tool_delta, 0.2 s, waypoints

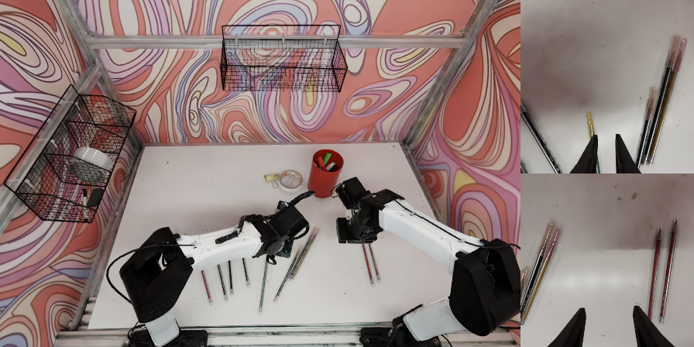R 262 784 384, 1 99 16, 100 -1 0, 44. L 47 794 375, 14 90 41, 96 -2 -28, 18. Camera 875, 0 78 63, 100 0 0

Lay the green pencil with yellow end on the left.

R500500500500500500499 L438486473508490488499
